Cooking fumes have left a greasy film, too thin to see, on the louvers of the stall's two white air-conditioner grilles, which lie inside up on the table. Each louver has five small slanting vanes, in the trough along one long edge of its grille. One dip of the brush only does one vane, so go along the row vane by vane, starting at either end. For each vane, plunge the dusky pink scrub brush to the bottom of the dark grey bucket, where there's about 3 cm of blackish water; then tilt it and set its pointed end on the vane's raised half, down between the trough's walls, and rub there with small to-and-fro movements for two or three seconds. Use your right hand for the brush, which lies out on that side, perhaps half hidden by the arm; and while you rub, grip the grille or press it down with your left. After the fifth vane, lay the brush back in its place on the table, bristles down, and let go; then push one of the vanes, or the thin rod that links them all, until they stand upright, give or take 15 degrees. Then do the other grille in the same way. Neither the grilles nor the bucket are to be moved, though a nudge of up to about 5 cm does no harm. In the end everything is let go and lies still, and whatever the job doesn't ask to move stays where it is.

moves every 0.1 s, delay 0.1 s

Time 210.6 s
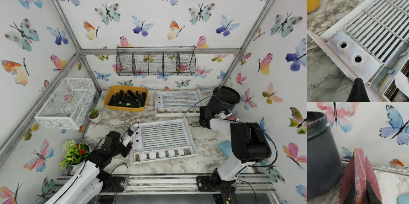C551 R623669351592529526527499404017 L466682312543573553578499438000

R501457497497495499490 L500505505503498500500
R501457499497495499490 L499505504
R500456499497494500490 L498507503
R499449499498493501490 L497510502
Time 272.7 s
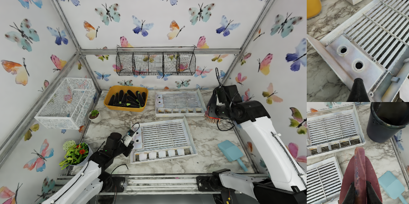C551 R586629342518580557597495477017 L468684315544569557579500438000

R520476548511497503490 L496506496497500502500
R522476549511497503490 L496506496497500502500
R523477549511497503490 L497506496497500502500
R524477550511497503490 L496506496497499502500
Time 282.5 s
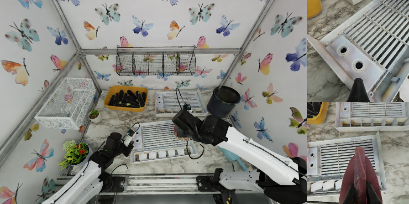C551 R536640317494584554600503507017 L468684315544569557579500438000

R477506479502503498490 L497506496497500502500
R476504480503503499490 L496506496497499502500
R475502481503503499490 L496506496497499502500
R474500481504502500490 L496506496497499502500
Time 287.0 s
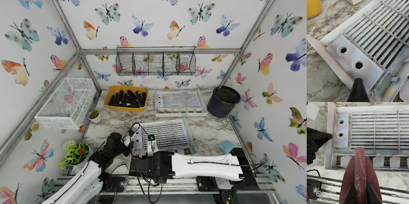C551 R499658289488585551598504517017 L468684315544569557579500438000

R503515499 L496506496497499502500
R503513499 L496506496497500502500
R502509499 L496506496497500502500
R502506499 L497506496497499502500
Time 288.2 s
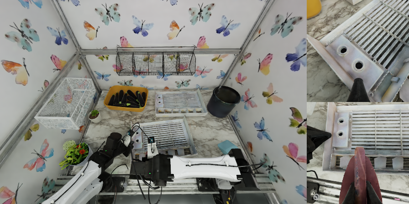C551 R499661288487584553598504518017 L468684315544569557579500438000

R495504507495500499490 L496506496497500502500
R490502510495499499490 L496506496497500502500
R496504503496499499490 L496506496497499502500
R504506493497499499490 L497506496497499502500
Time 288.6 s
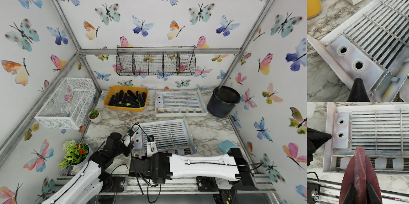C551 R497661291488585552599504517017 L468684315544569557579500438000

R512508484497499499490 L496506496497499502500
R517509480497499499490 L496506496497500502500
R511507487496499499490 L496506496497500502500
R503505496495499499490 L496506496497499502500
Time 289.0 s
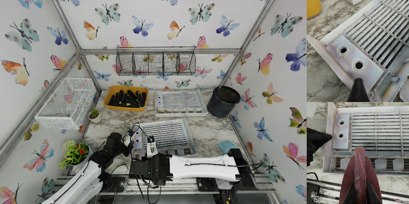C551 R498661289487583554598504518017 L468684315544569557579500438000

R496503506494500499490 L496506496497499502500
R490502509494500500490 L496506496497499502500
R496504502495499499490 L496506496497499502500
R505506492497499499490 L496506496497500502500
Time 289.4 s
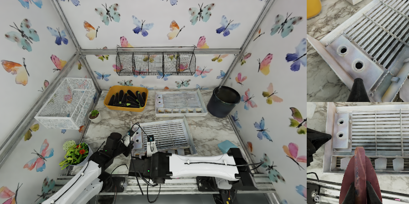C551 R497661291488585552599504516017 L468684315544569557579500438000

R513508484497498499490 L496506496497500502500
R518509480497498499490 L496506496497499502500
R511507487496499500490 L496506496497499502500
R504505495494499499490 L496506496497499502500
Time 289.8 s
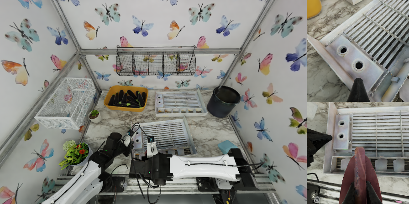C551 R499662288487583554598504518017 L468684315544569557579500438000

R496503505494500499490 L496506496497499502500
R490502509494500499490 L496506496497500502500
R496504501496499499490 L496506496497500502500
R505506492497499499490 L496506496497499502500
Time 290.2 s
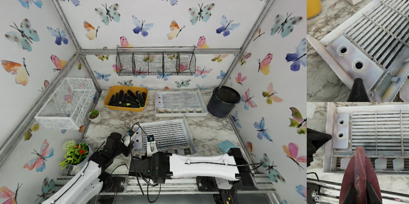C551 R497661291488585552599504516017 L468684315544569557579500438000

R509497490497498499490 L496506496497499502500
R509486491497499499490 L496506496497499502500
R512469495496499500490 L496506496497499502500
R515452499497500500490 L496506496497499502500
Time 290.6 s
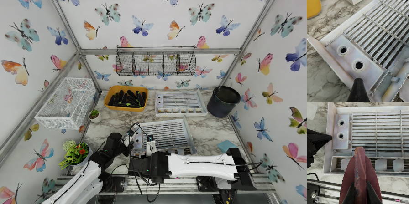C551 R498659290489585552598502517017 L468684315544569557579500438000

R525455509498502500490 L496506496497500502500
R537464516499503499490 L496506496497500502500
R546476521499504497490 L497506496497500502500
R549483523500504496490 L496506496497499502500
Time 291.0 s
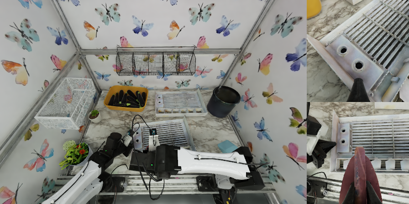C551 R502647293487584552599506515017 L468684315544569557579500438000

R548489523500503496490 L496506496497499502500
R546492523501502497490 L496506496497499502500
R536494518 L496506496497499502500
R534493518501501498490 L496506496497499502500
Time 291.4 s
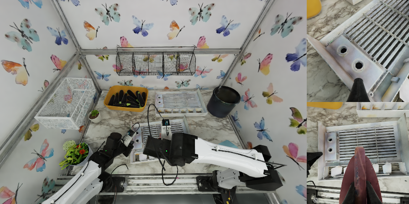C551 R517642302493584554600503508017 L468684315544569557579500438000

R533493519501501498490 L496506496497500502500
R538493523502502498490 L496506496497500502500
R533494519 L497506496497500502500
R532493518502501499490 L496506496497499502500
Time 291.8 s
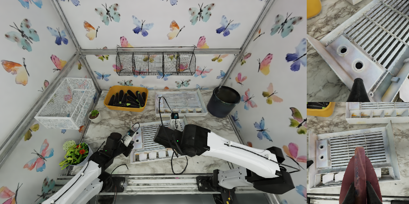C551 R526640309496583555600502504017 L468684315544569557579500438000

R531493519502501499490 L496506496497499502500
R535494523502502499490 L496506496497499502500
R529495519 L496506496497499502500
R527494518502500501490 L496506496497500502500
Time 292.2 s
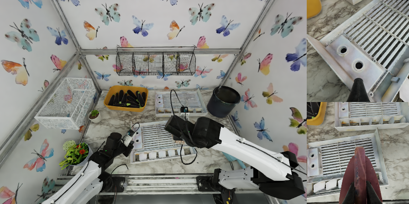C551 R537637316501582557600500498017 L468684315544569557579500438000

R526493519502499501490 L496506496497500502500
R529493523502500501490 L496506496497499502500
R524494519 L496506496497499502500
R522494519501499502490 L496506496497499502500
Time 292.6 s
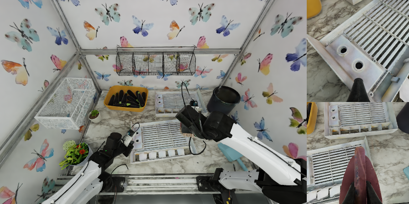C551 R549633324507580559600498492017 L468684315544569557579500438000

R522494520502498503490 L496506496497499502500
R525493524502499503490 L496506496497499502500
R519492520503498503490 L496506496497500502500
R518491520504497504490 L496506496497500502500
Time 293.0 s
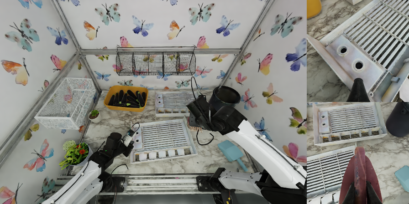C551 R560632331511580558599496487017 L468684315544569557579500438000

R518489523504497504490 L496506496497499502500
R523486527505498505490 L496506496497499502500
R517486524506498505490 L496506496497499502500
R515483526507497505490 L496506496497500502500
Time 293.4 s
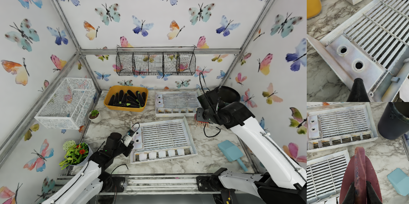C551 R569631336514581557598494483017 L468684315544569557579500438000

R515482529508497505490 L496506496497500502500
R520481534508498505490 L496506496497499502500
R516484531508498504490 L496506496497499502500
R515484532508497504490 L496506496497499502500
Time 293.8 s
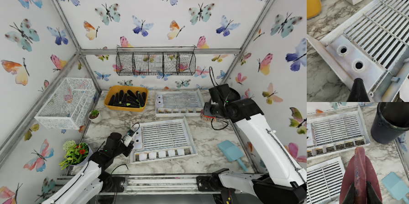C551 R579628342517580558598495479017 L468684315544569557579500438000

R516483533508497504490 L496506496497499502500
R521480537509497505490 L496506496497500502500
R517481534510498504490 L496506496497500502500
R517482534510497504490 L496506496497499502500
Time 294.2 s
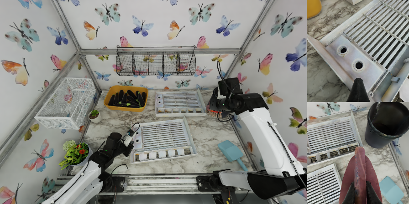C551 R590626350520579558596495474017 L468684315544569557579500438000

R518482535510497503490 L497506496497499502500
R522481539510497504490 L496506496497499502500
R520482535511497503490 L496506496497500502500
R519482535511496503490 L496506496497500502500
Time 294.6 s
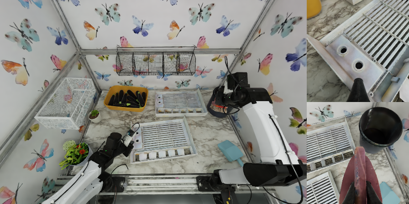C551 R599625357522579557595495470017 L468684315544569557579500438000

R520483536511496503490 L497506496497500502500
R524481541511496503490 L497506496497499502500
R529484543511497502490 L496506496497499502500
R529485543511497502490 L496506496497499502500
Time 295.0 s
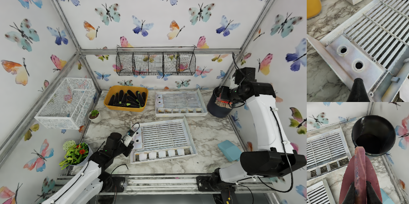C551 R607624363523578558595495468017 L468684315544569557579500438000

R528486542512496502490 L496506496497500502500
R528488542511496502490 L496506496497500502500
R528490542511496501490 L496506496497499502500
R529492543510496501490 L496506496497499502500
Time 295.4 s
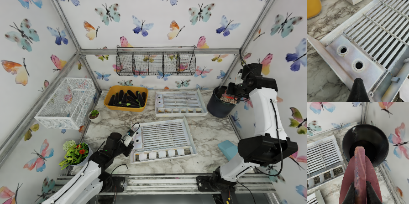C551 R620625373525578557593496465017 L468684315544569557579500438000

R520491535510495501490 L496506496497499502500
R516499533507495503490 L496506496497499502500
R513508531505495504490 L496506496497500502500
R514515534503495504490 L496506496497500502500
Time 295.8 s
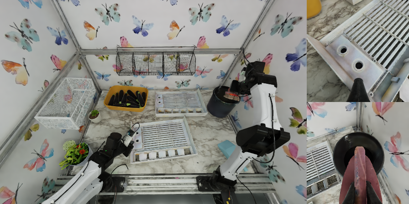C551 R628628381526578557593496463017 L468684315544569557579500438000

R510515528503495504490 L496506496497499502500
R506520523501495505490 L496506496497499502500
R502523520500495505490 L496506496497499502500
R501526522499495506490 L496506496497499502500
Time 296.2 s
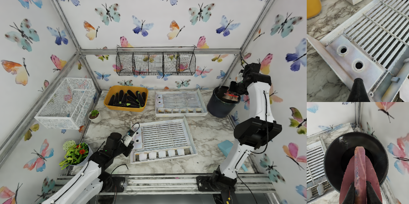C551 R632639386524583551593495464017 L468684315544569557579500438000

R501521520500496505490 L496506496497500502500
R500526519500496506490 L496506496497500502500
R499528516499496506490 L496506496497499502500
R500532517499496506490 L497506496497499502500
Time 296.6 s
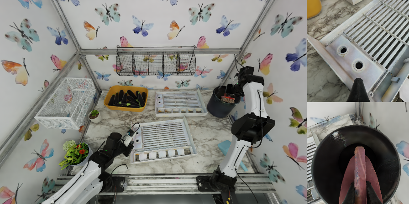C551 R633648390521586545593496464017 L468684315544569557579500438000

R500531515498497506490 L496506496497499502500
R499537513497497507490 L496506496497499502500
R499532513498497506490 L496506496497500502500
R499524513501497505490 L496506496497500502500
